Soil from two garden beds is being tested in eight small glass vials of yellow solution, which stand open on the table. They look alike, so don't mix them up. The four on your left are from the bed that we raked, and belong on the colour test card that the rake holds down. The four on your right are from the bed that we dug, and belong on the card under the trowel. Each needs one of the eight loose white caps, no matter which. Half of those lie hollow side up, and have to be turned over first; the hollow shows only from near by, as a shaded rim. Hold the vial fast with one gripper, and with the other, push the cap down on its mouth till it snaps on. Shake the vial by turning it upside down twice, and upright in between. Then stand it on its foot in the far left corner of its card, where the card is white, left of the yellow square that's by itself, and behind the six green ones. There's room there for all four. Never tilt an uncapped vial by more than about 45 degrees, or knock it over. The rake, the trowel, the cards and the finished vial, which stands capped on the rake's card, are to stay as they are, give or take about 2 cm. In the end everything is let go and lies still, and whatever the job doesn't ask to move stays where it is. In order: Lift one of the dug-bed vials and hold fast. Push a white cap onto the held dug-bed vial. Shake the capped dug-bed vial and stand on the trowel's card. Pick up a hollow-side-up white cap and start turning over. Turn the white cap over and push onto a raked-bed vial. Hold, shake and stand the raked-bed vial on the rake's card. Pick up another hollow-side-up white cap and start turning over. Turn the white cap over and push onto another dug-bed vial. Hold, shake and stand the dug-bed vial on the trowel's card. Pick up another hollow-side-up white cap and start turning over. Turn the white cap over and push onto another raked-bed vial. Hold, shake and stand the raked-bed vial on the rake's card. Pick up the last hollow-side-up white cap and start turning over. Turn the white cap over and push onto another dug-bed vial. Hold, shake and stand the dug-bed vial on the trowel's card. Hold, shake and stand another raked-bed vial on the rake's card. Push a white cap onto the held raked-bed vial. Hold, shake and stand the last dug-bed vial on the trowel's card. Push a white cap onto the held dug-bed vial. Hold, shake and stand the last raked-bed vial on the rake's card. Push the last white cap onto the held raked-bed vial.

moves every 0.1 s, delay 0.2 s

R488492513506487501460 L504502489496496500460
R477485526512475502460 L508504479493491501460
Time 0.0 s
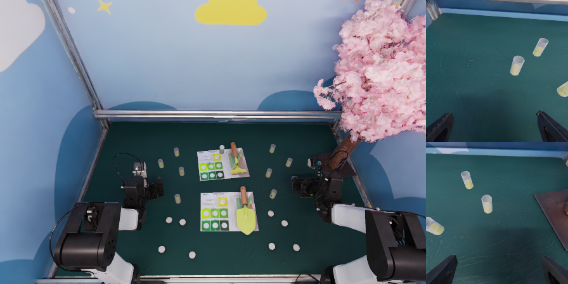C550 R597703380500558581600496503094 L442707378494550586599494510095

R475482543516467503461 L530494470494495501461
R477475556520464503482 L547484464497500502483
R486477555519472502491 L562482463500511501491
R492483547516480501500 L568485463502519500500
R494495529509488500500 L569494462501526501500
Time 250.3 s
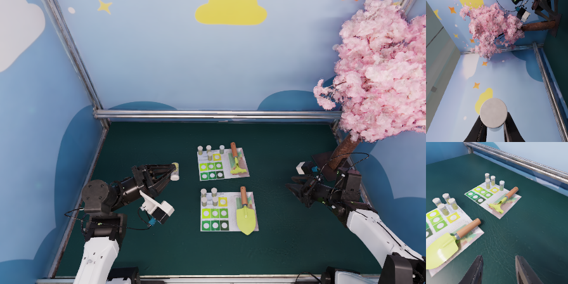C550 R575683362439546565571496570037 L482638341587491549509600504019

R516514495495510499500 L499589496407488482490
R511513498495507499500 L499589486407487484490
R508514499495506499500 L499583475411486487490
R507515499494505499500 L499578467413486489490
R507515499494505499500 L500555475441490494490
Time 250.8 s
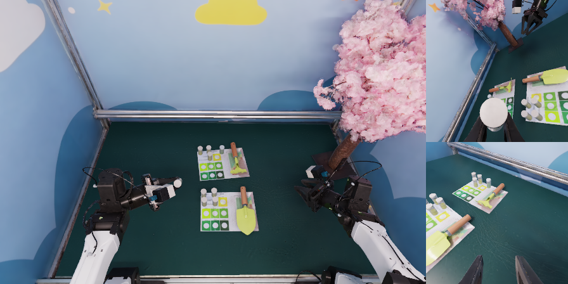C550 R581683360446545571578495562037 L482660342585522548531554422019

R507515499494505499500 L500535485467494499490
R506513499495505500500 L500502504509500505490
R504510499496503500500 L500479520540504510490
R502506499 L500461524561506514490
L500452523570506516490
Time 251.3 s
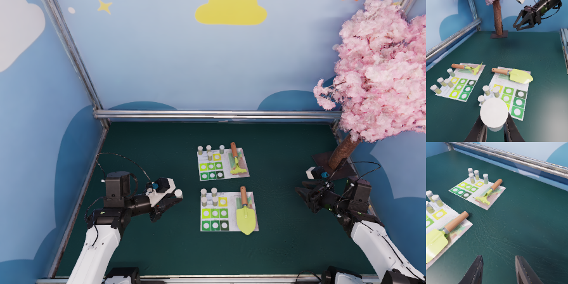C550 R582686360449548571580497560037 L482669339584535541538515409019

L499450515573504518490
L499451508573503518490
L500451499573501519490
L499450493573499519490
L499452484573496518490
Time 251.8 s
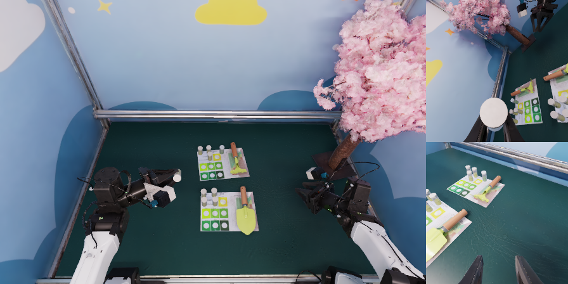C550 R583687360450549571581497558037 L482648345585506553522587456019

L499454477573494517490
L500460470572492516490
L500463466572490515490
L500469460571488514490
L500473456571487512490
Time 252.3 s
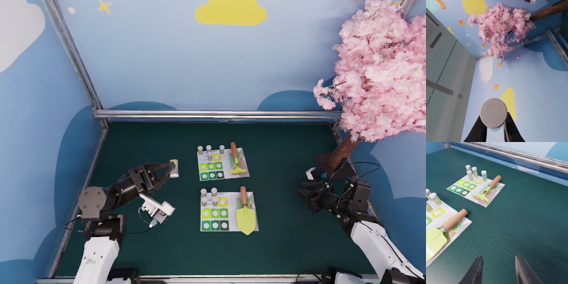C550 R583687360450550571581498558037 L482628337587477544499588548019

L499481456566487509490
L499487458560487507490
L498497476538490502490
L498501490519494499490
L497504504504496496490
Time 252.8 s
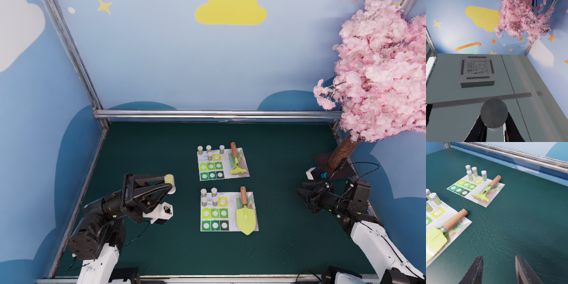C550 R583687360450550571581498558037 L483615318589461523480513597019

L496506512496497495490
L495507515492498494490
L495507515491498493490
L495505514491499493490
L496500512493499494490
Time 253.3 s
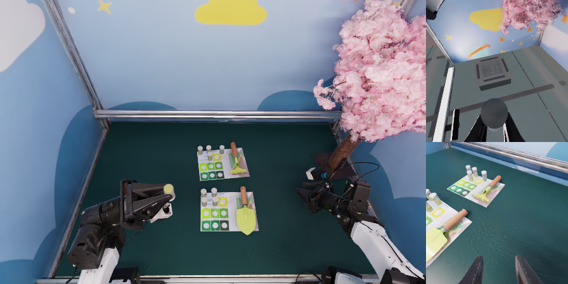C550 R583687360450549571581498559037 L483615314590460519478495597019

L497497509495499495490
L498497506496499496490
L498498503498500497490
hold
hold
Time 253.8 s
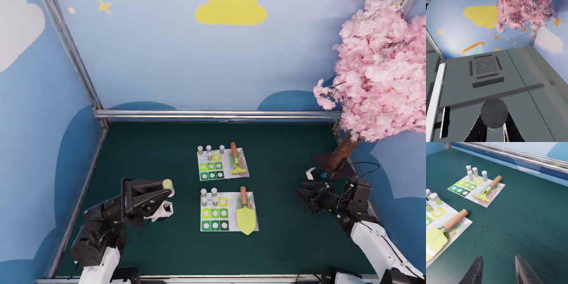C550 R582687360450549571581498559037 L482616318587457523476503597019

L501501498
L501501497
L501501498
L501500498
hold
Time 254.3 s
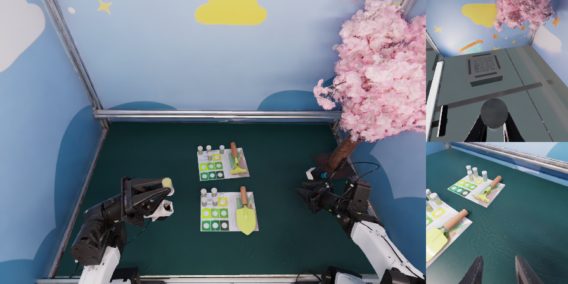C550 R582687360450549571581498559037 L482616318587456523476504597019

hold
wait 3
L497498525477505491490
L494496550455510481490
L492497574437513472490
L491497586429514468490
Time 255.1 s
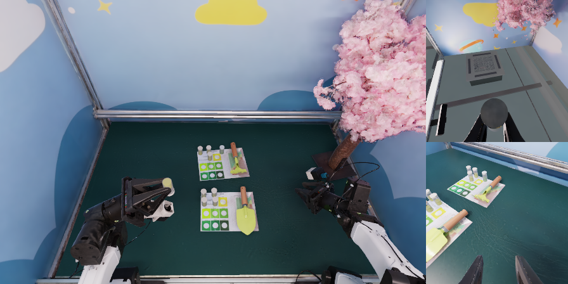C550 R582687360450549571581498559037 L482616320586456524479512597019

L493504589428512466490
L494511589429511465490
L497525588429509465490
L498535587429507464490
L501544582431504464490
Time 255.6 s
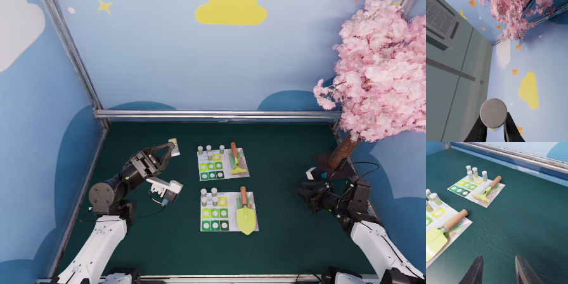C550 R582687360450549571581498559037 L482621352576459551512585551019

L503552579432501464490
L506562572434497465490
L507568566436495466490
L508574556439491467490
L508578550442488469490
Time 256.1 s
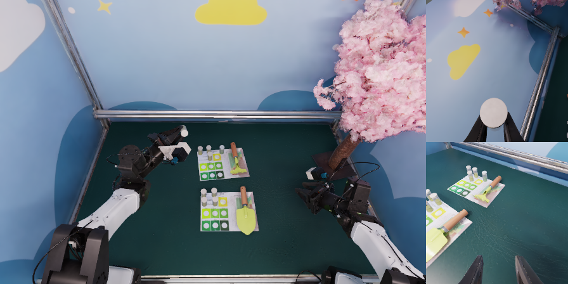C550 R582687360450549571581498559037 L485643383565487575551581470019

L509580541445485471490
L509580535449483473490
L511574530458484477490
L512568527466486481490
L513556524481492487490
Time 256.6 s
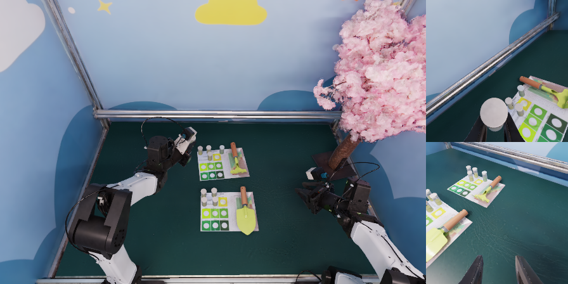C550 R582687360450549571581498559037 L489677401553529580578522441019

L513545522493497491490
L512534519501500494490
L512523519506502495490
L513510519509502496490
L513502519510503496490
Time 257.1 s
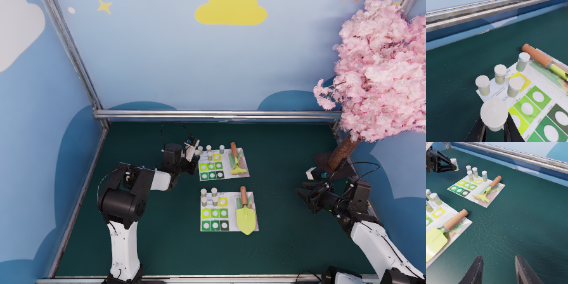C550 R582687360450549571581498559037 L491708406546549574586496449019

L512497518510503496490
L511496516509503496490
L509495513509503496490
L509494511508503497490
L508495509507503497490
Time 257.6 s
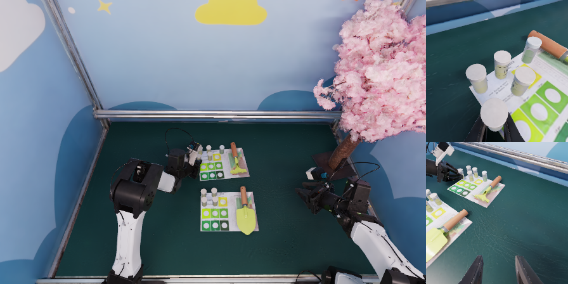C550 R582687360450549571581498559037 L493717409547548574586496449019

L508498507505503497490
L507498506505503498490
L506498505504503498490
L506498504503503498490
L506498503503503498490
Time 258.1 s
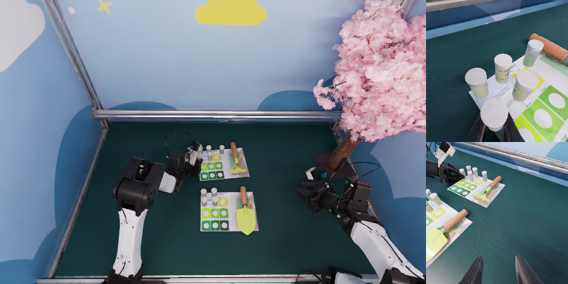C550 R582687360450549571581498559037 L494717410547545576586497449019

L506498503503504498490
L506498503503504498490
L505498503502503499490
L504498501
L503498500
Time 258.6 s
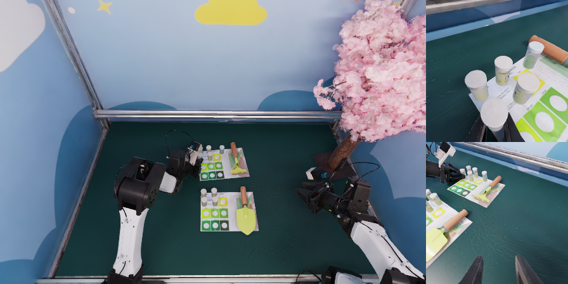C550 R582687360450549571581498559037 L494717411548543576586497448019

L503498500
L502498500
L501498500
hold
hold
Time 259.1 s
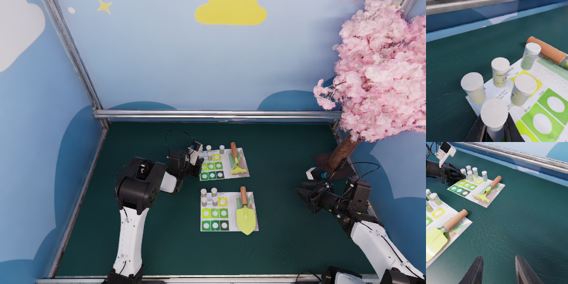C550 R582687360450549571581498559037 L495717411550543576584496447019

hold
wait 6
L500499501500500500515
L499498501500500500515
L499498500501500500512
L498499498
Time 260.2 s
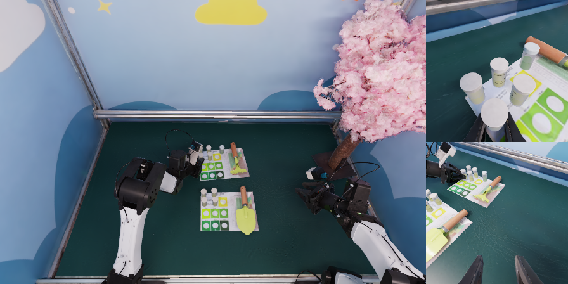C550 R582687360450549571581498559037 L495717411550543575584497446026

L495497492
L491494486
L487491480499500500500
L487482478
L488473480500501500500
L489468481499502500500
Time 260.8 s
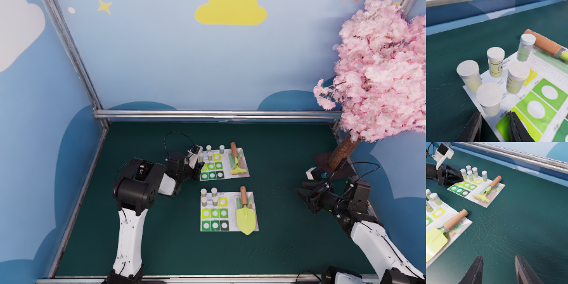C550 R582687360450549571581498559037 L494718407550545574584496446032

L482464467498503500500
L472465451496505501500
L462474434494506501500
L459480429493506502500
L460488425491507501500
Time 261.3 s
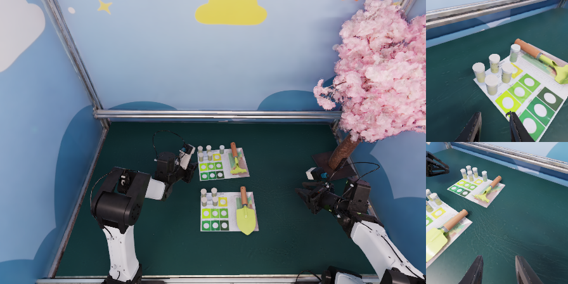C550 R582687360450549571581498559037 L486705396551545573583497444032

L463493421489508501500
L464491425491507500500
L467490428492506499500
L473492443494505499500
L480495455495504499500
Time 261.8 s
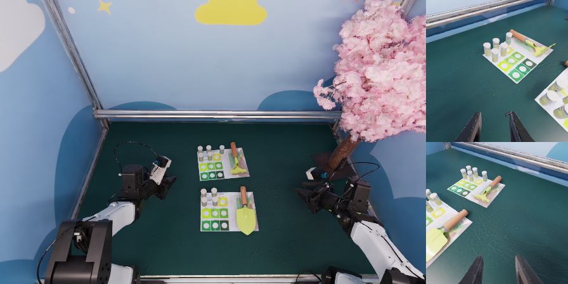C550 R582687360450549571581498559037 L467693371551548571582497443032

L486500469496502499500
L488500479498500499500
L495502485
L500505489498501498500
L504507490497502498500
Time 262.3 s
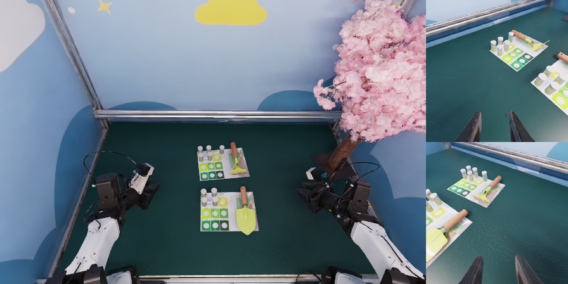C550 R582687360450549571581498559037 L457686361549547574583500445032

L503508492497502498500
L503507492497501498500
L503507492497501498500
L502506493
L501503496
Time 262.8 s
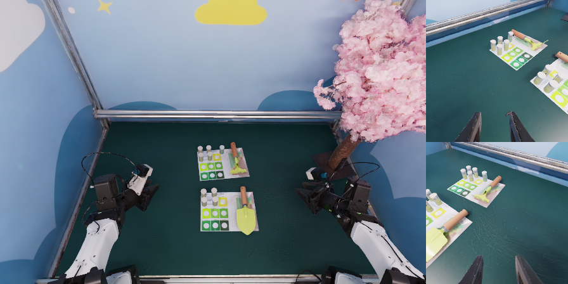C550 R582687360450549571581498559037 L457686359550547573583499444032

hold
hold
hold
hold
hold
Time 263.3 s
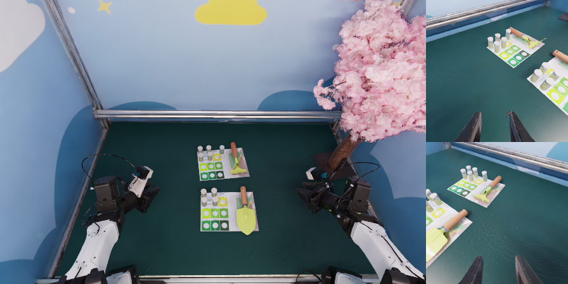C550 R582687360450549571581498559037 L457688358551548572583496444032

hold
hold
hold
hold
hold
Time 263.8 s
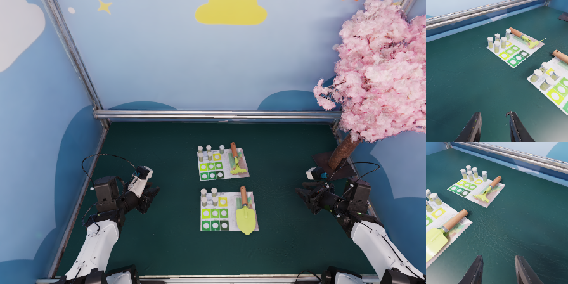C550 R582687360450549571581498559037 L457688358551548572583496444032

hold
hold
hold
hold
hold
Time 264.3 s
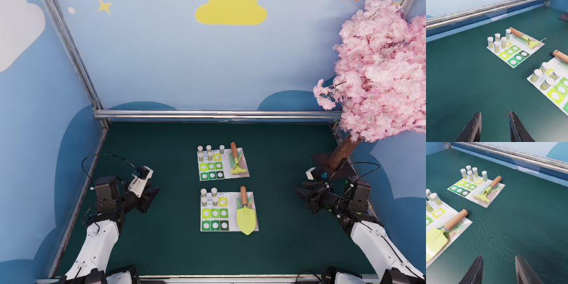C550 R582687360450549571581498559037 L457688358551548572583496444032

done
